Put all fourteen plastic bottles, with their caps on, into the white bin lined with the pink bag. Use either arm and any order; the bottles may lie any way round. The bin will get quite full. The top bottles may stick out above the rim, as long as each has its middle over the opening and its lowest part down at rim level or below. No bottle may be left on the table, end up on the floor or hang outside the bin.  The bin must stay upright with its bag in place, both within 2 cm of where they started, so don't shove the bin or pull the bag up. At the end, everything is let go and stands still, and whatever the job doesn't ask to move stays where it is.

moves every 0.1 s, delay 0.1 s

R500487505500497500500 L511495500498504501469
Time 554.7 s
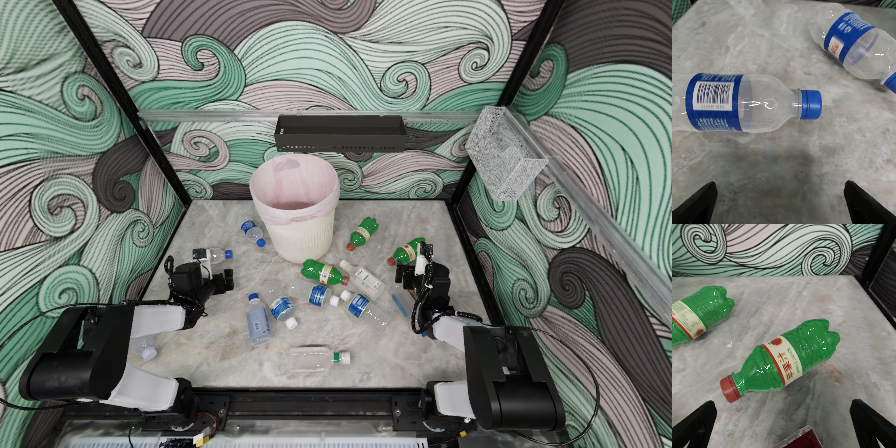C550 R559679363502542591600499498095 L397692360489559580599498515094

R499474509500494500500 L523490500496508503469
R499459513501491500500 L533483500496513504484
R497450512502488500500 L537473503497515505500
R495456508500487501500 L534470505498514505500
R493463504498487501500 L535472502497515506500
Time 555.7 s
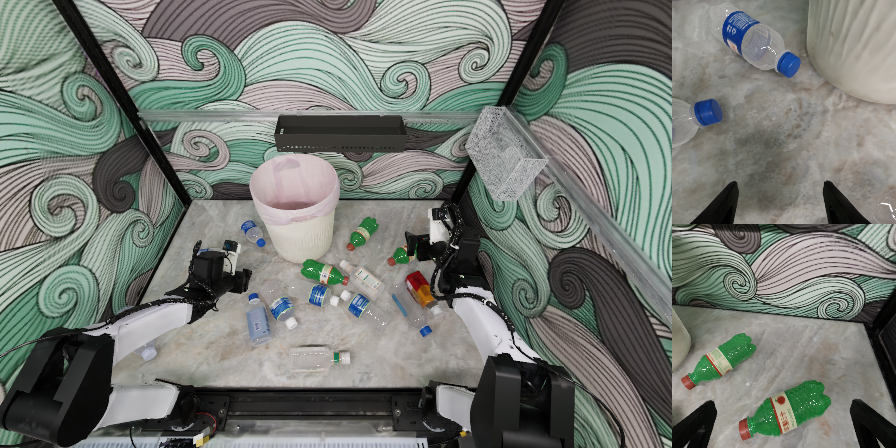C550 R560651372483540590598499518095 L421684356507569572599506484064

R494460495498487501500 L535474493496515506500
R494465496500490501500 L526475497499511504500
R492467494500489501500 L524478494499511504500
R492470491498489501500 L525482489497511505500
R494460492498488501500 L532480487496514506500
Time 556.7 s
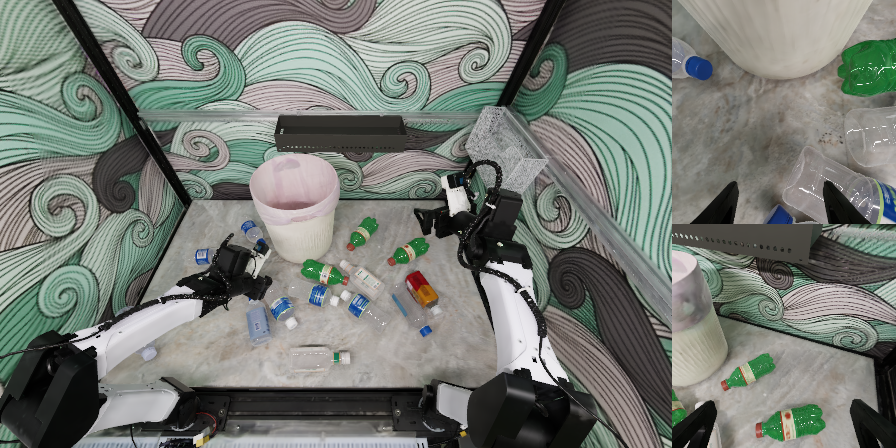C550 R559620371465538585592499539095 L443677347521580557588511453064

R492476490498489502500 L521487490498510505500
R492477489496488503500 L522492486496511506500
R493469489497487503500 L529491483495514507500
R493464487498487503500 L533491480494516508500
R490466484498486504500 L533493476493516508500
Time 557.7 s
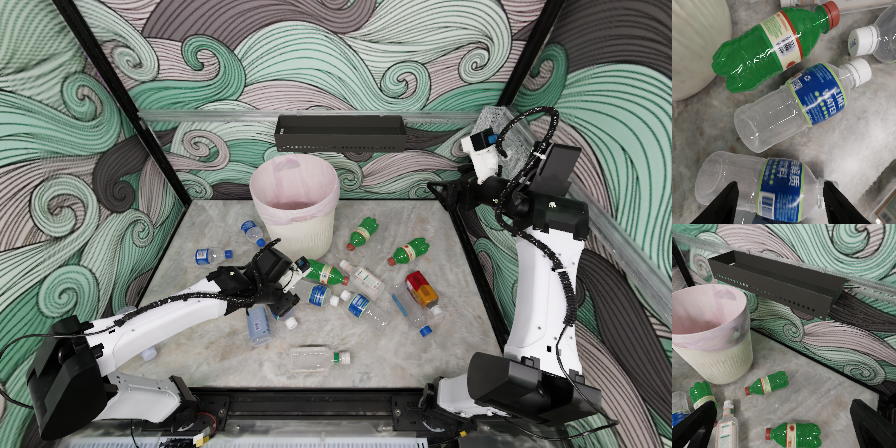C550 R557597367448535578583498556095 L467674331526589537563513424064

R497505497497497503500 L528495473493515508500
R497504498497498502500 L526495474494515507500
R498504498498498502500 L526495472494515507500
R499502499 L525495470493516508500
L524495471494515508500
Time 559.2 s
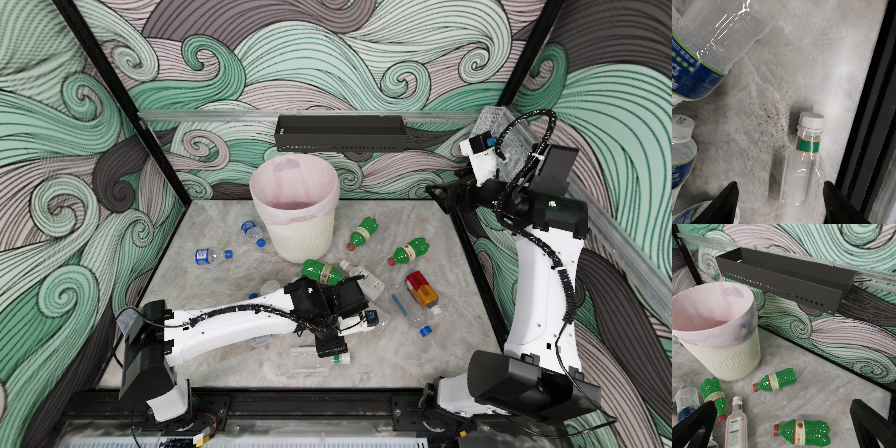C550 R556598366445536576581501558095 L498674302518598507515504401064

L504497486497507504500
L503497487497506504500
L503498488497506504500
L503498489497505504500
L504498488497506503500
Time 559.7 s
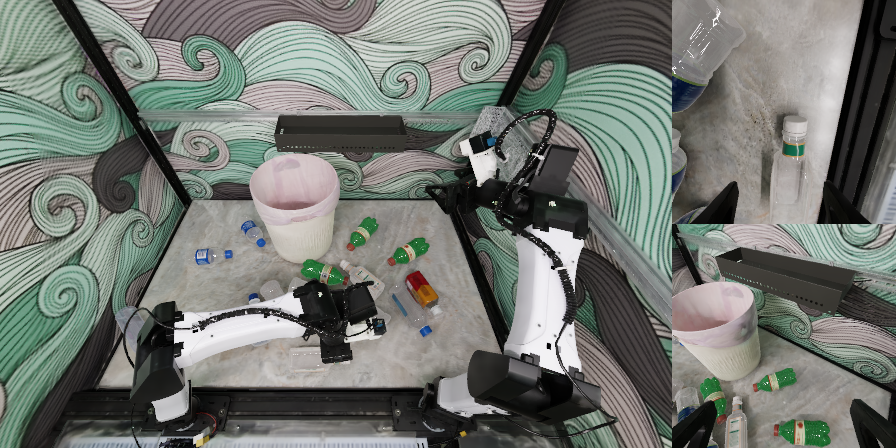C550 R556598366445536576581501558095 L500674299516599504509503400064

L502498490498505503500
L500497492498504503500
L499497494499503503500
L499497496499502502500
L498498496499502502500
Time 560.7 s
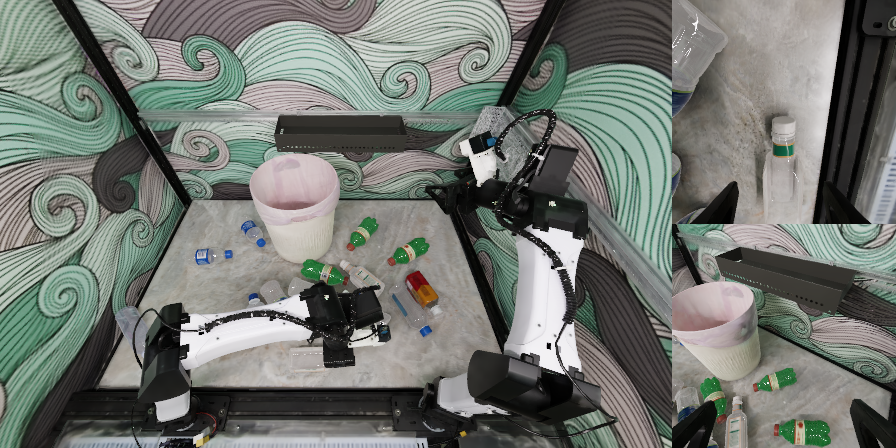C550 R556598366445536576581502558095 L501673296514599502505501400064

hold
hold
hold
L504512501500500505500
L507523501499500510500
L508536501499500516500
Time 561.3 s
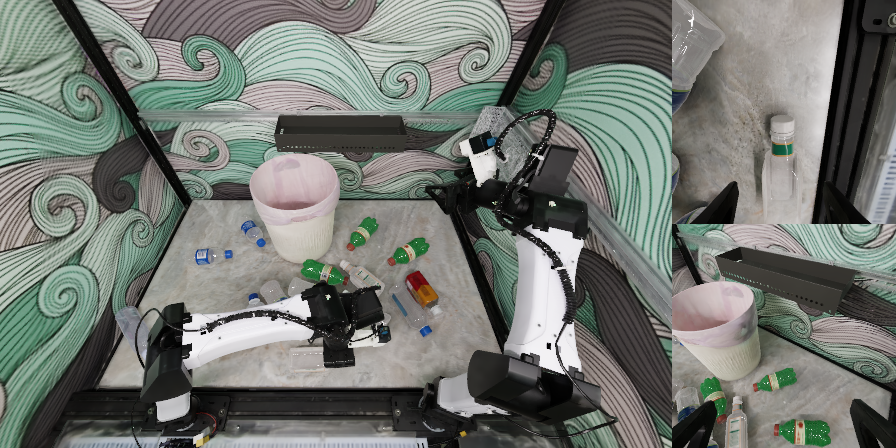C550 R556598366445536576581502558095 L503675296511599501505500400064

L504544500500500520500
L499534500501500517500
L496531501502499516500
L494528503503499515500
L493527504503498511500
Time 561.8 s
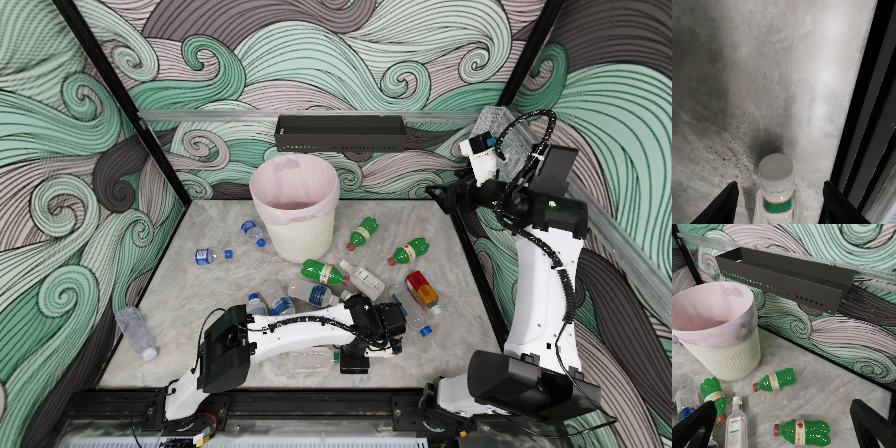C550 R556598366445536576581501558095 L507691295492600498502498400064

L490528503502498509500
L489517502502498506500
L490511503503498504500
L490509503503498504500
L490508502502499504500
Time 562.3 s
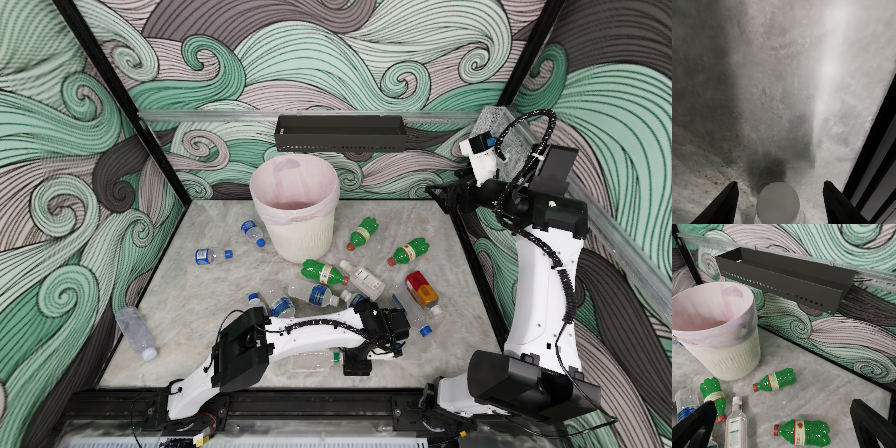C550 R556598366445536576581501558095 L507696295488599498503498400064

L491506502502499504500
L490506502502499504500
L491505502502499504460
L494503501501499503460
L498500501501499501473
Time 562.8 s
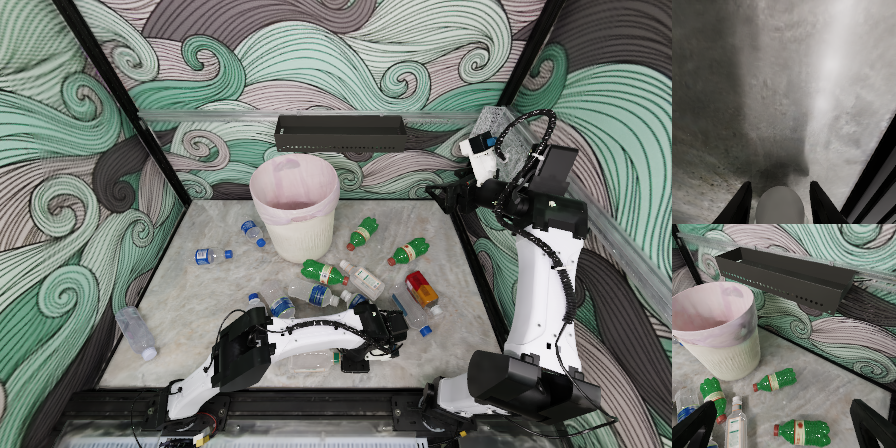C550 R556598366445536576581501558095 L505698296485599499503500400029

L498500500500499501489
L498500500500500501489
L499500499500500501489
L499492499
L499485499
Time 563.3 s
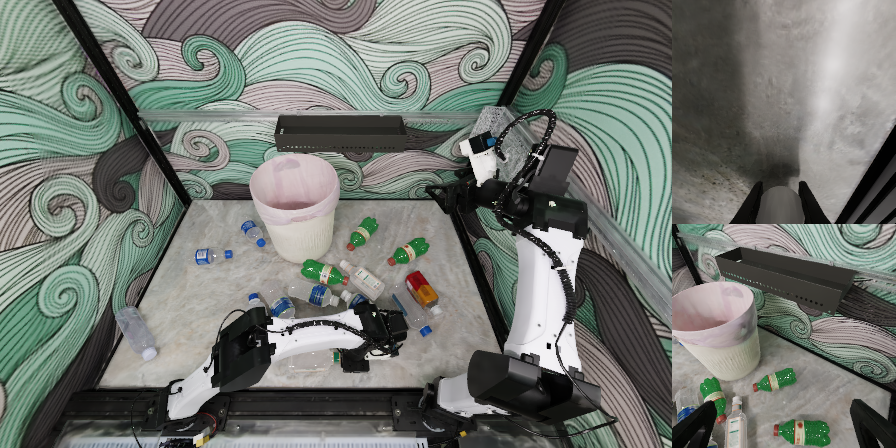C550 R556598366445536576581501558095 L505698296485599500504501400028

L501470499
L505457500
L504463500
L500478499
L495491498
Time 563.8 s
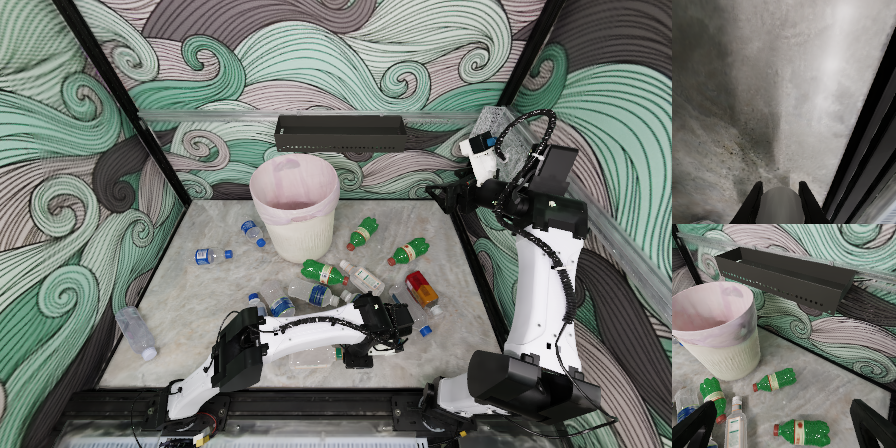C550 R557598366445536576581501558095 L506688296485599500504501400028

L497493499
L501493499
L502494500
L503494500
L503495500
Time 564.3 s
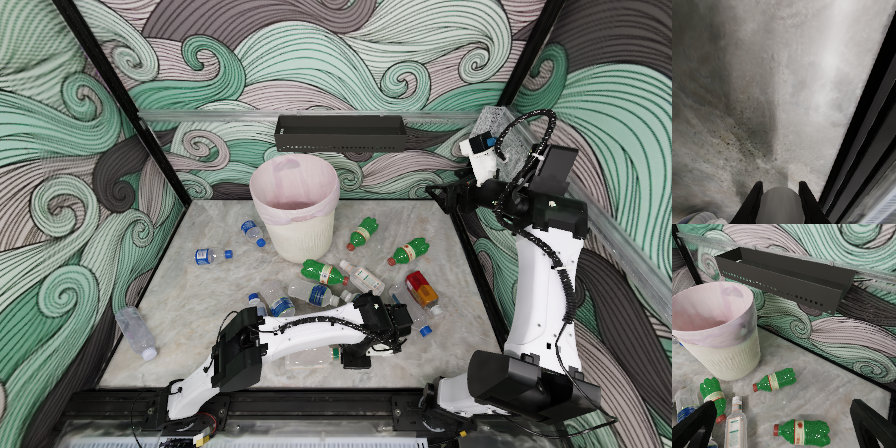C550 R557598366445536576581501558095 L505688296483599500504500400028

L502496500
L501498500
L501498500
L501498500
L501498500
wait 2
L500484509502498495507
L500470519504496492500
L498451530508494487500
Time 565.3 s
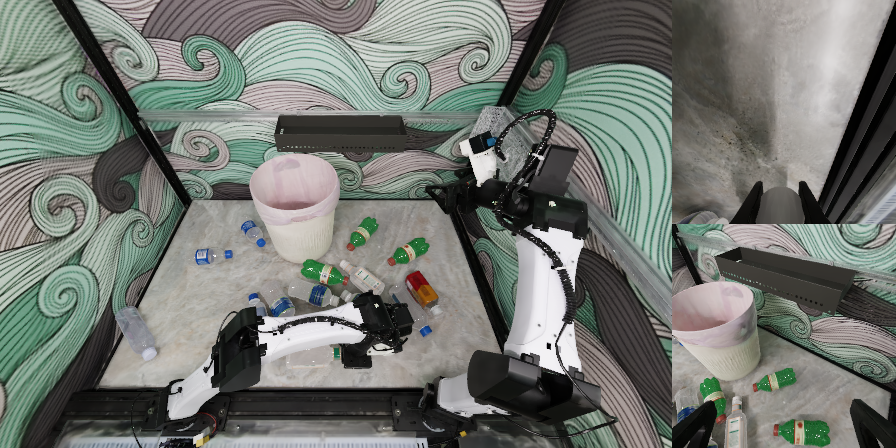C550 R557598366445536576581501558095 L505686296484599500504501400029

L497435540511492482500
L494426546513490480500
L493425546514490479500
L492430544514491480500
L489434542513491481500
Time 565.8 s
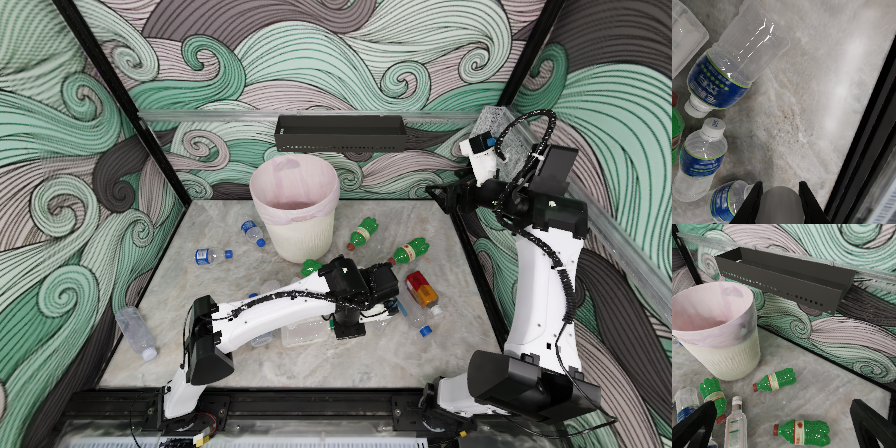C550 R557598366445536576581501558095 L502661311506599513518512402029

L489434542514491480500
L488432543515491479500
L488430543516491478500
L489428544518492477500
L489427544519492476500
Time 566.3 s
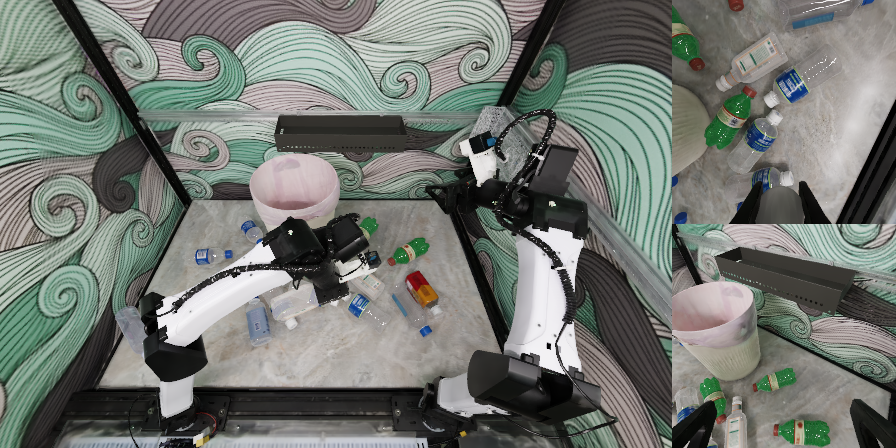C550 R557598366445536576581501558095 L496638326524593529534520408029

L489426544520492476500
L489424544521492475500
L488422545522492474500
L487421544523492474500
L486419543524493474500
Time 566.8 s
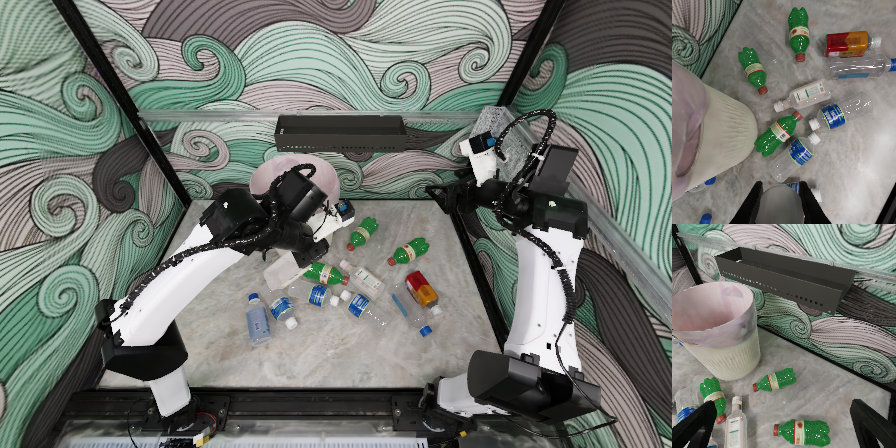C550 R557598366445536576581501558095 L487616340539578549551526418029

L487417542525493474500
L494434530520497479500
L494432530521497479500
L491430532522497478500
L487421537525496476500
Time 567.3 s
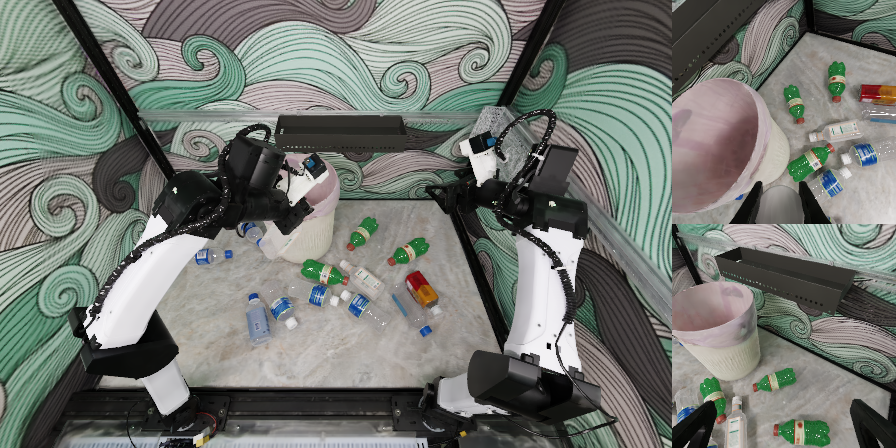C550 R557598366445536576581501558095 L480599352547560565563529428029

L490433530521497480500
L492435528522497481500
L494440529521498482500
L495449537520498483500
L493453543519497483500
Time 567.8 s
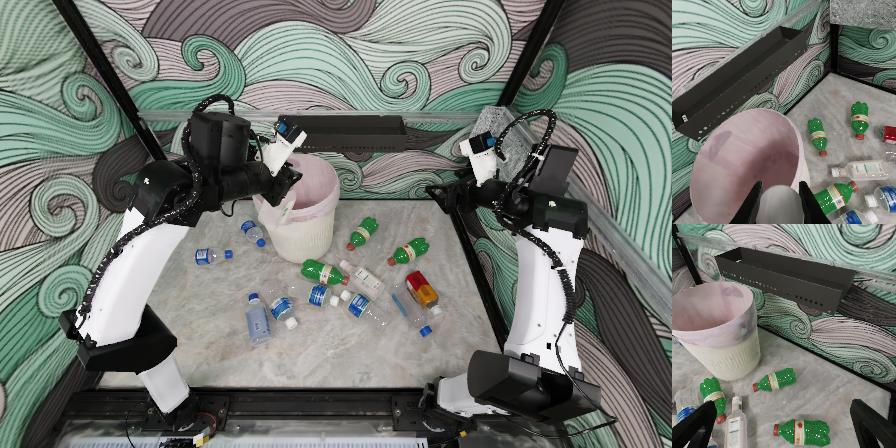C550 R557598366445536576581501558095 L473585363548542577573529439029

L497464547517497485500
L502476550514498487500
L505490550510498489500
L505497550508497489500
L505492537508498490500
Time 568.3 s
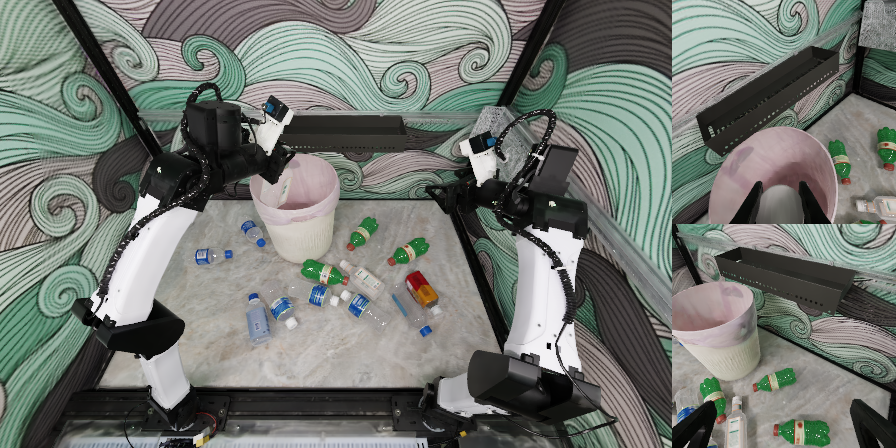C550 R557598366445536576581501558095 L470585379545534583580526446029

L505497533506498491500
L505505533503498492500
L505513536501498493500
L505523538498497494500
L505525536498497494500
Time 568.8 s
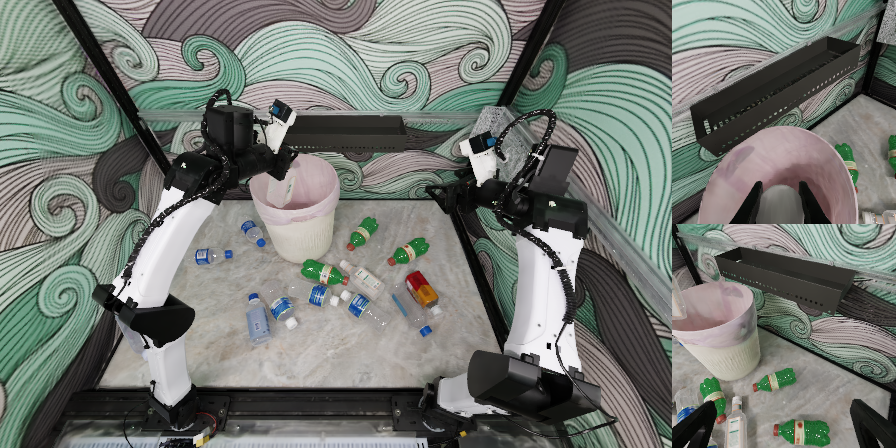C550 R557598366445536576581501558095 L470595388541539582583521448029

L504523533498497494500
L503511526501497494500
L503516527500497494500
L503523528498497495500
L503530531497496495500
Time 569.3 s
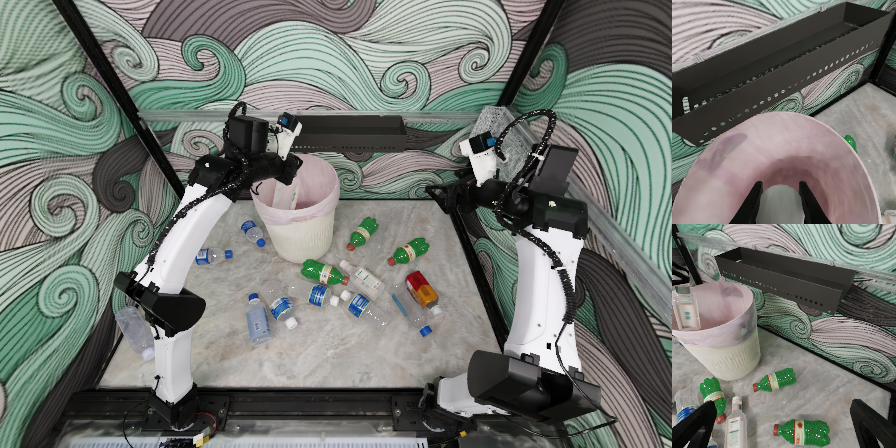C550 R557598366445536576581501558095 L470605394538546580585515450029

L502526529498497496500
L502529528497496496500
L502530528497496496500
L501535529496496496500
L501527525498497496500
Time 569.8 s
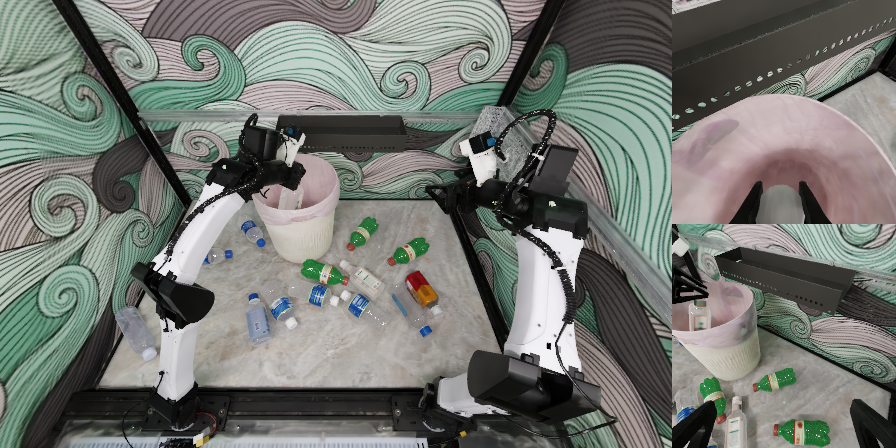C550 R557598366445536576581501558095 L471619401535555576588510453029

L500528525498496496500
L500530524497496496500
L500537526496496497500
L500545528495496497500
L499546527495495497500
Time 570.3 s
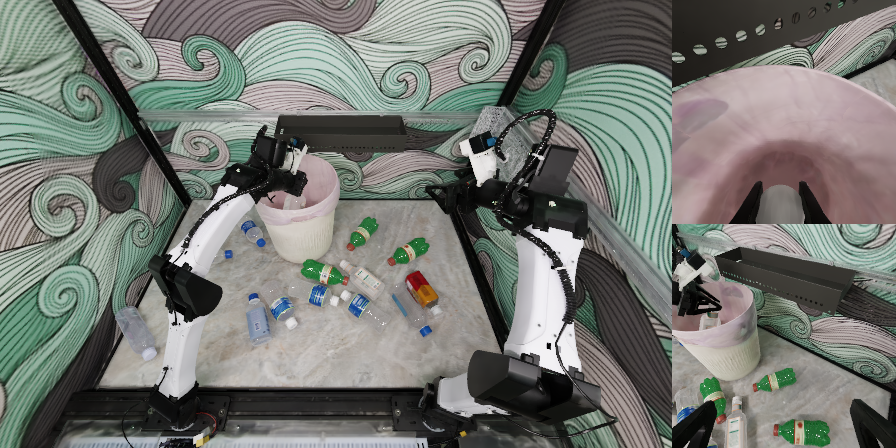C550 R557598366445536576581501558095 L470634406531563571590505456029

L499527522498496496500
L500520519500497496514
L500517518501498496500
L500509516502498496509
L500505516503499497500
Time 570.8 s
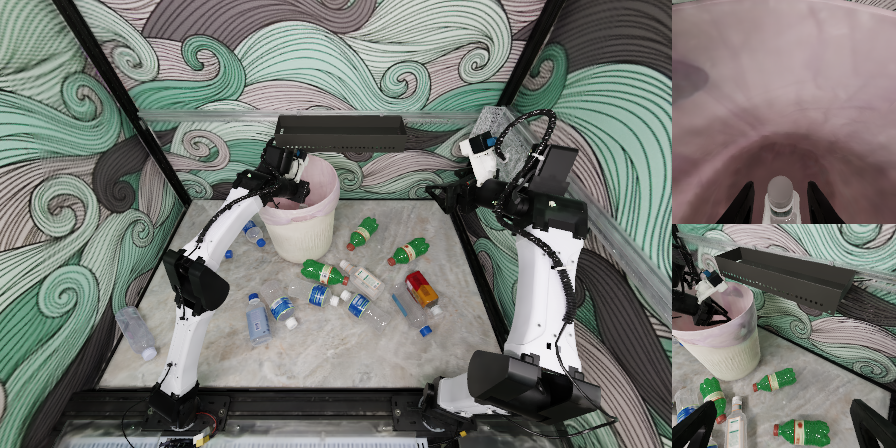C550 R557598366445536576581501558095 L469643408529567568592502460041

L499495511504500497500
L497482507506501498500
L492464499508502498500
L488447493511503499500
L482433487513505500500
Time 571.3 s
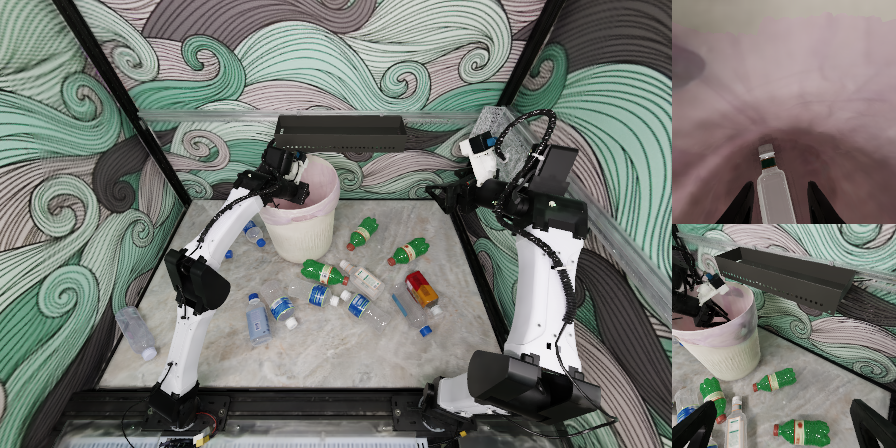C550 R557598366445536576581501558095 L468645407527570566591502460041

L478421482515506500500
L477424481515506500500
L478435482513506501500
L487457490510506501500
L494476497507505500500
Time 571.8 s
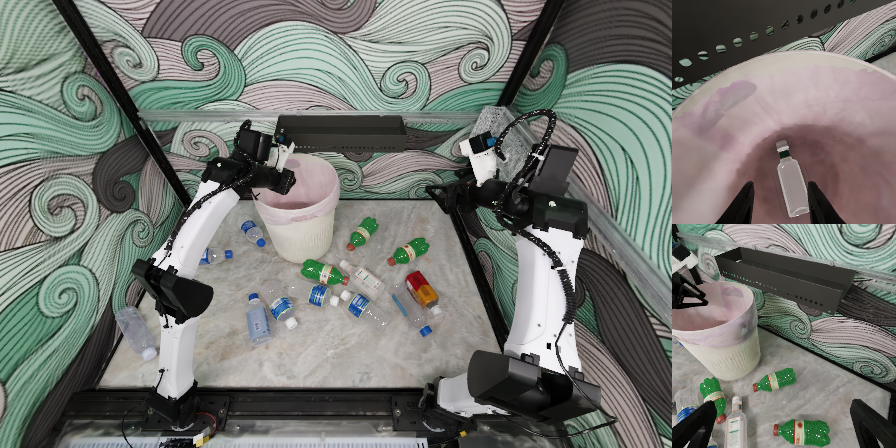C550 R557598366445536576581501558095 L460623399528563572589510456041

L499485502506504499500
L500485504506503498500
L500484505506502498500
L500484505506502498500
L500484505506501498500
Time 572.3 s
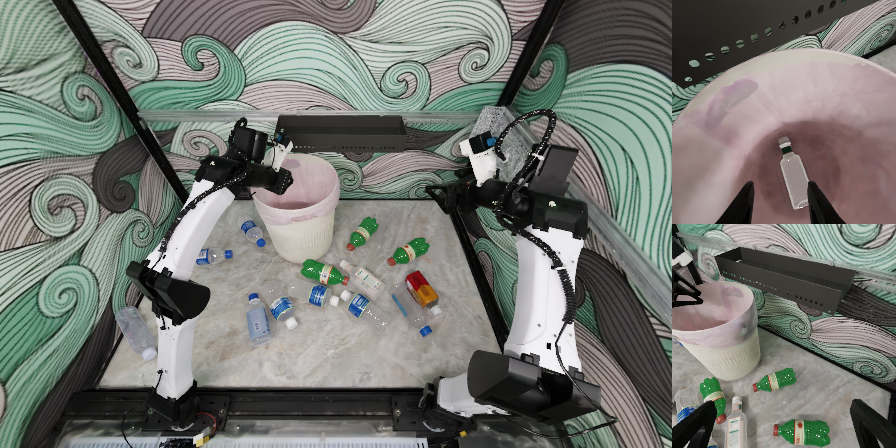C550 R557598366445536576581501558095 L459623399529564571588511454041

L501484505506501497500
L502485504506501497500
L502486503505500498500
L501490501504500499500
L500495500
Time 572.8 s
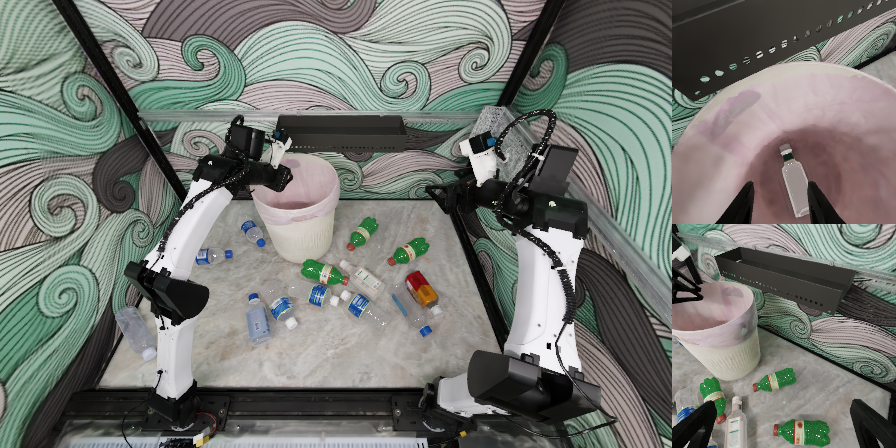C550 R557598366445536576581501558095 L460620400531560573588511454041

L500497499
L500502499
L500508500
L500510500
L500509501
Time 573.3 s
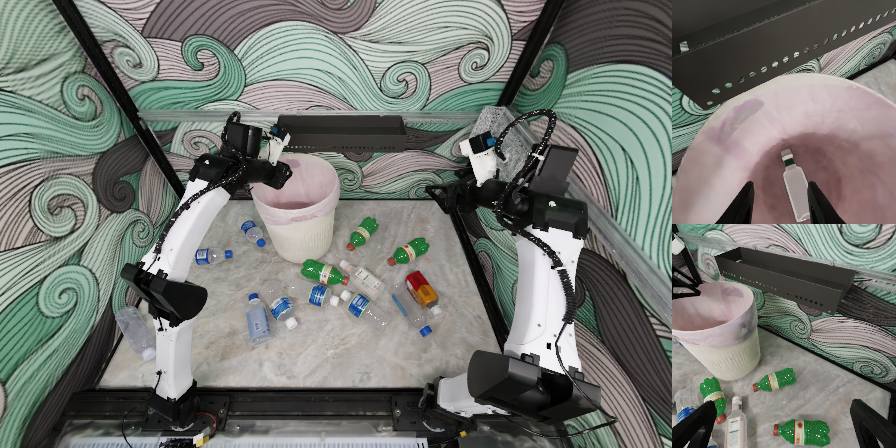C550 R557598366445536576581501558095 L459618400532559575588511454041

L499504500
hold
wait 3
L491493494501500500500
L481484488503500501500
L471477482504500502500
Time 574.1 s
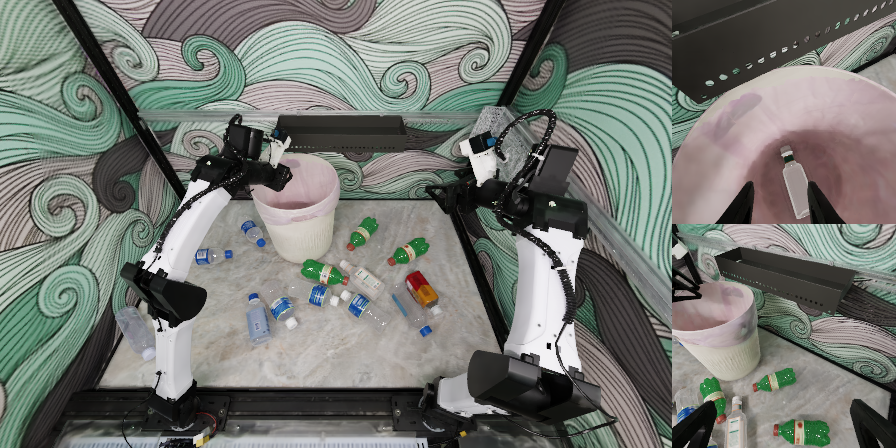C550 R557598366445536576581501558095 L458621398530561573588512454041

L464468481506501502500
L465469482506502502500
L467478480504503503500
L469488478501505505500
L474494480499505505500
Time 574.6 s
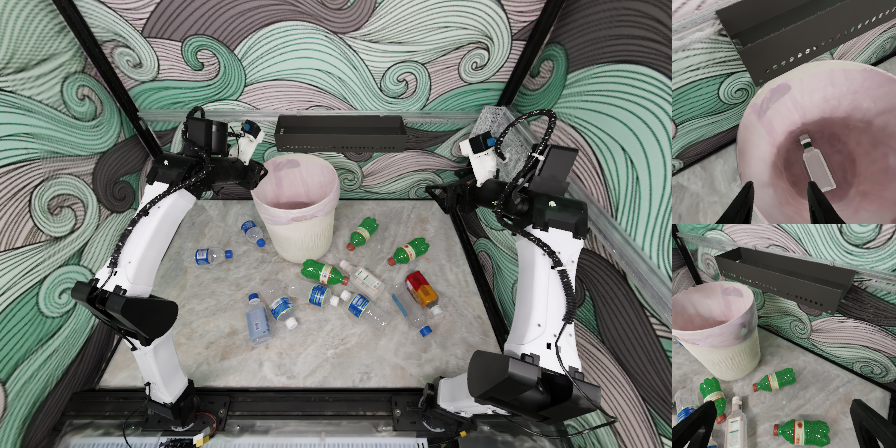C550 R557598366445536576581501558095 L442609390528557578588518456041

L474499479497506506522
L473505477495507508522
L473517477492508510511
L474525479490508511500
L478536484488509512500
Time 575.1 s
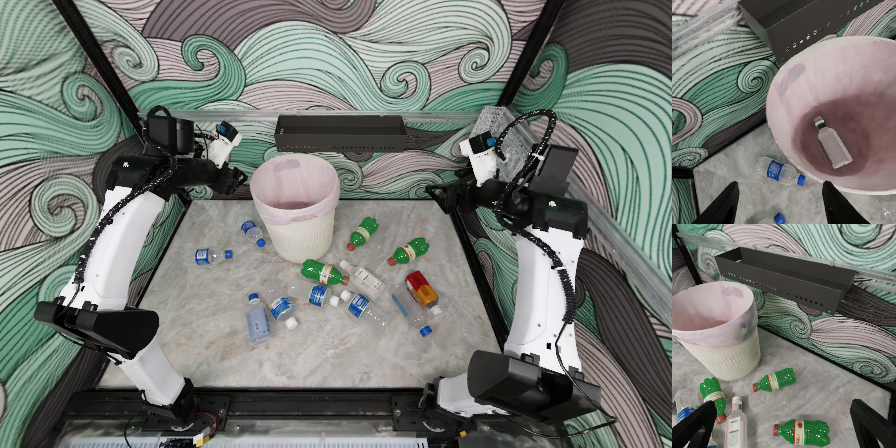C550 R557598366445536576581501558095 L429608383525560576583526451063

L480544487486510513500
L487537491489509509500
L487538492488510510500
L486540493488510510500
L486540494487510510500
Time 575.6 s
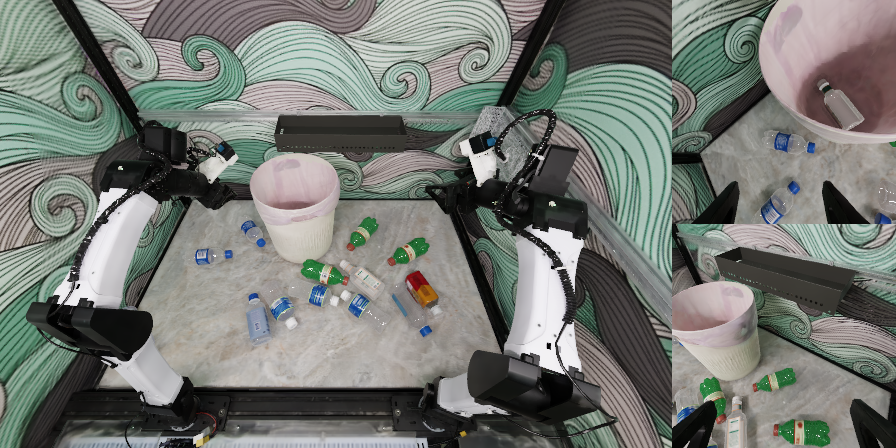C550 R557598366445536576581501558095 L422618381521571567574533442063

L484549494485511511500
L482554495483512512500
L484555496483511511500
L482559496481511511500
L481559494481512512500
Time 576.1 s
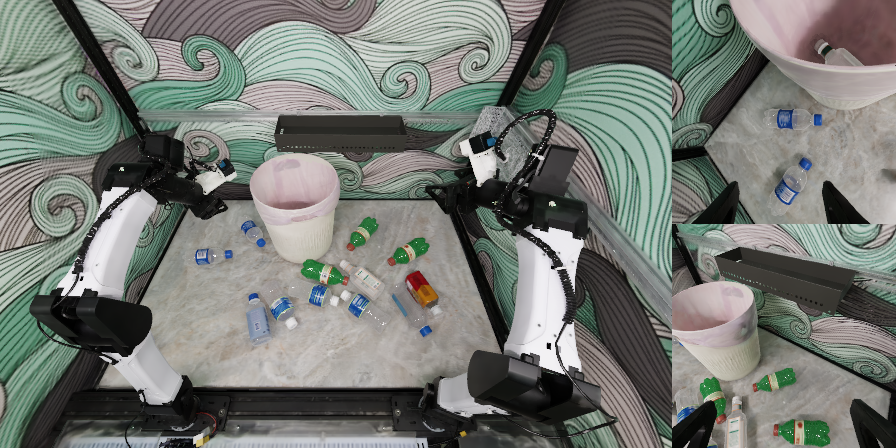C550 R557598366445536576581501558095 L415630380517581556562536430063

L482553494483511511500
L480556493482512512500
L480558493481513512500
L483551493482511510500
L486556493481512511500
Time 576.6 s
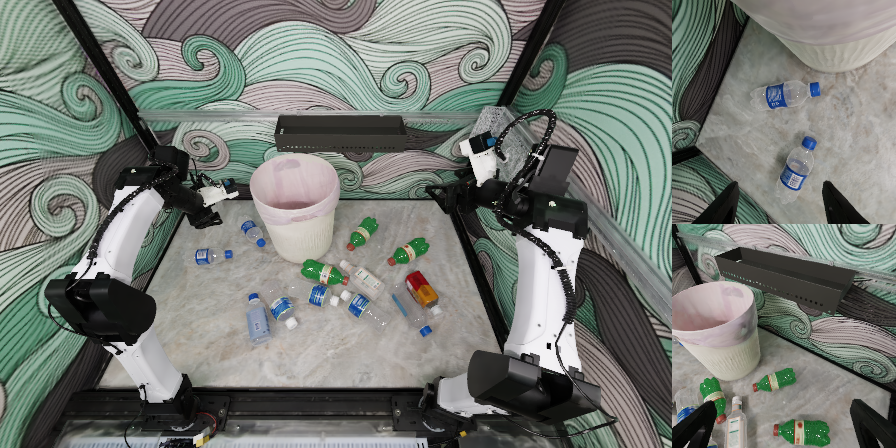C550 R557598366445536576581501558095 L408644380512589544546534418063

L488557492480513512500
L492549492482511510500
L493550491482511510500
L494545491483510509500
L494543491484510508500
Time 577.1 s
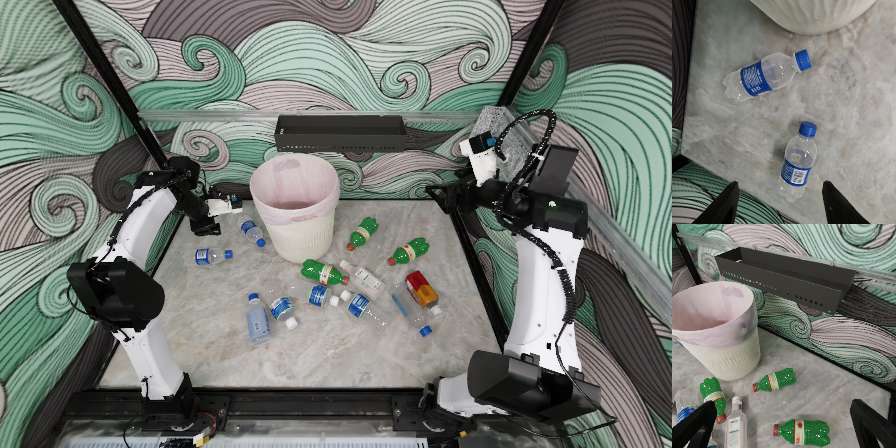C550 R557598366445536576581501558095 L404656380505594532530529409063

L495540490484508507500
L497537490485508506500
L498533489486506505500
L499530489487506504500
L500529489487505504500
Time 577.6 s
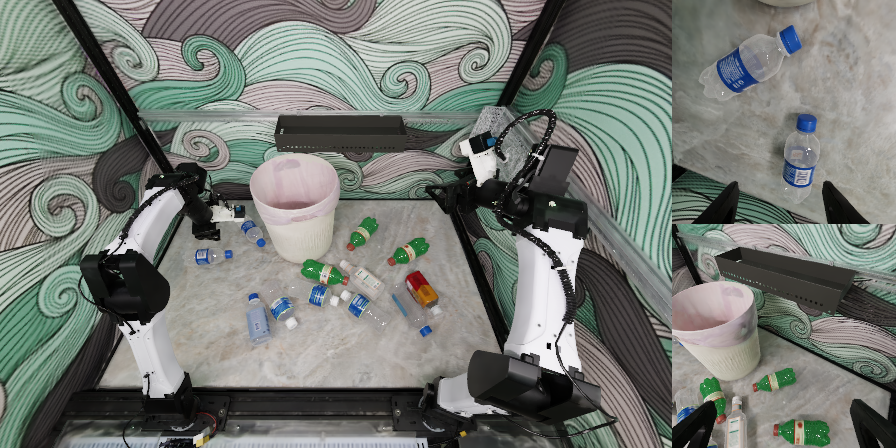C550 R557598366445536576581501558095 L402663381501597526520525405063

L500530489487505504500
L501530489487504503500
L501530489487504503500
L501527489488503502500
L501524488488502502500
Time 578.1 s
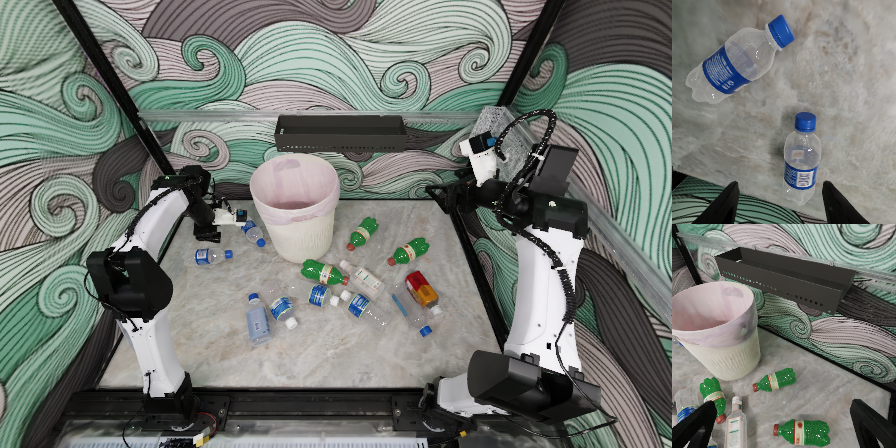C550 R557598366445536576581501558095 L402666381499597523515523404063

L502522488489501501500
L502521488489501501500
L502521488489500500500
L502521488489500500500
L502517490491500500500
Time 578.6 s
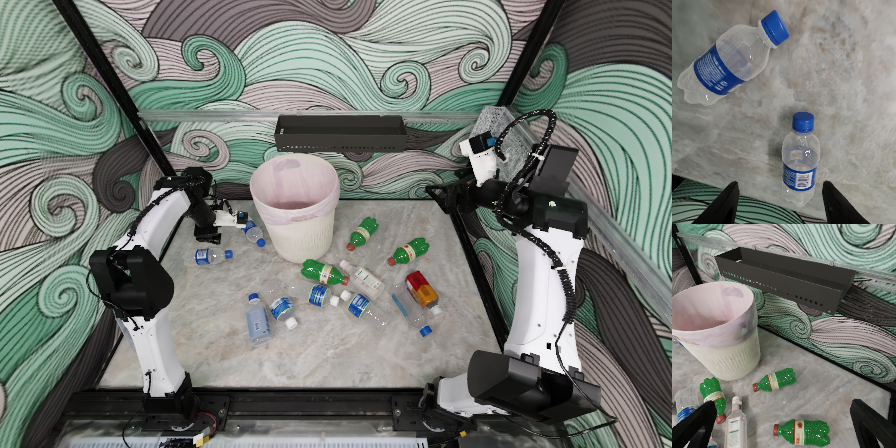C550 R557598366445536576581501558095 L402669380498598519514519403063

L501509492494500500500
L501501496
L500498498
L500498500
L500498502
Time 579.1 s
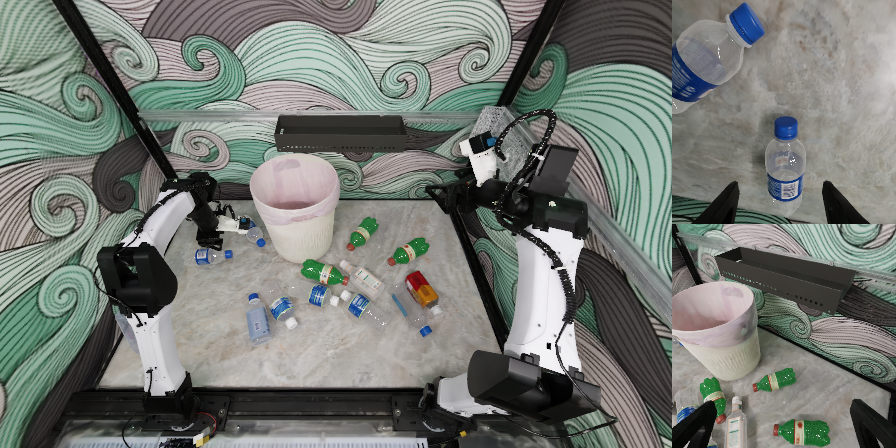C550 R557598366445536576581501558095 L402672378498599512513513402063

L500497502
L500498502
L500498502
L500498502
L500498502
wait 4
L500513501499499505500
L501525502498498510500
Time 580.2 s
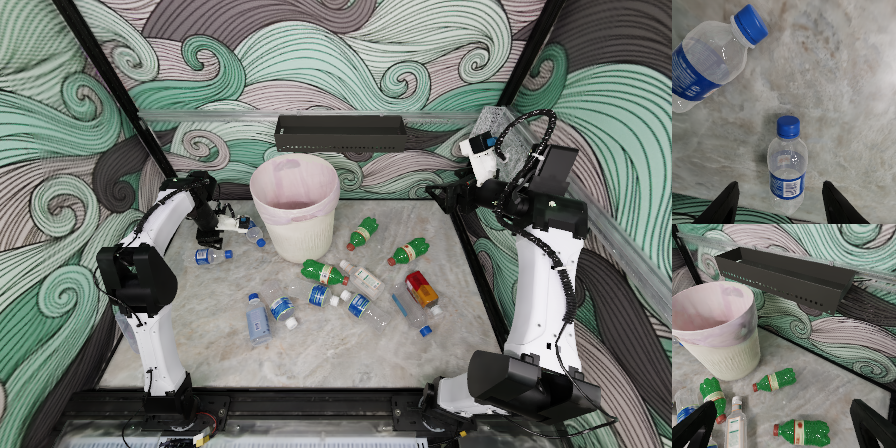C550 R557598366445536576581501558095 L402672378497599514513514402063

L501540502498498516500
L499552501496497519500
L496545501497496517500
L491541504499495516500
L487538504500495516500
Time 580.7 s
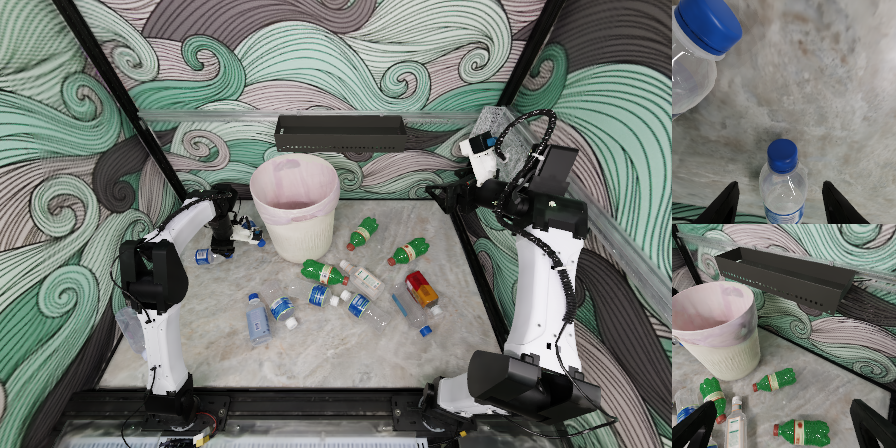C550 R557598366445536576581501558095 L405686379480597510511512401063

L487536502500496512500
L489535500500497508500
L492524498500498505500
L494514499500498503500
L495508499500498503500
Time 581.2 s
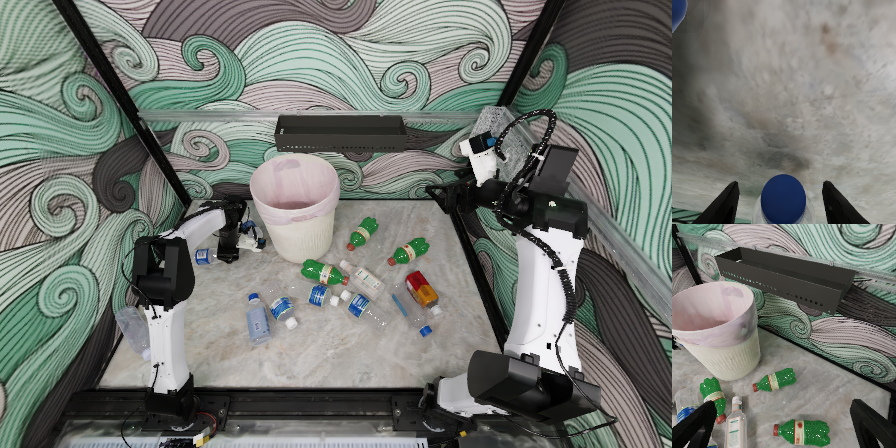C550 R557598366445536576581501558095 L403695380471595510512514402063

L495508497
L496508496
L496508496
L497508495498499501460
L498506495498499501460
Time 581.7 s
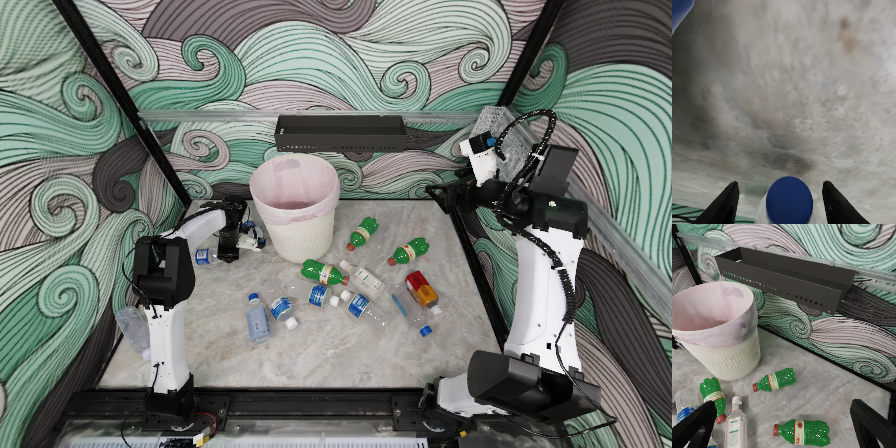C550 R557598366445536576581501558095 L402696380470595510513514402044

L498504497499500500473
L499502498500500500488
L499502498499500500489
L501501498499500499489
L502493498
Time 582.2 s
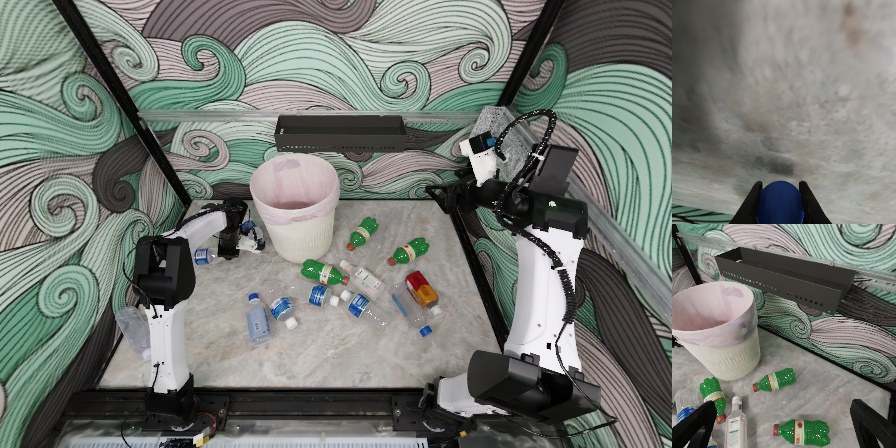C550 R557598366445536576581501558095 L401697380468594510513515402029

L503486498
L504471498
L505456499
L505459503
L504468503503500499490
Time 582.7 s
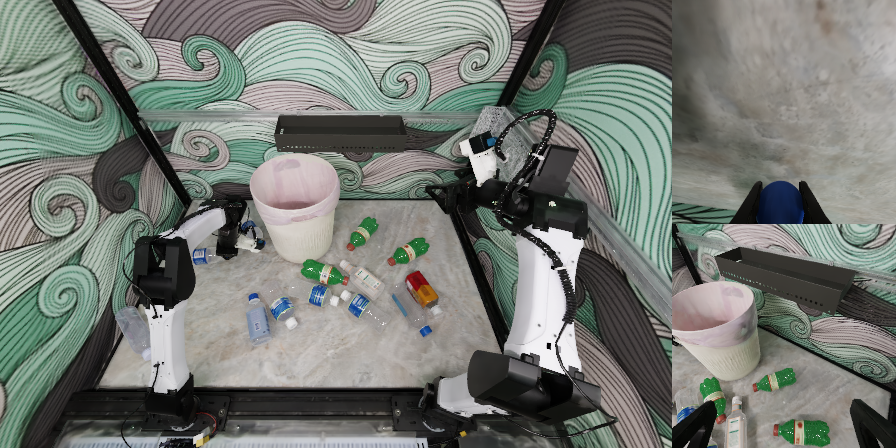C550 R557598366445536576581501558095 L401691379468595507513512402029

L504478500
L504481500
L504481503503501499490
L504481504504501499490
L504481505505501499490
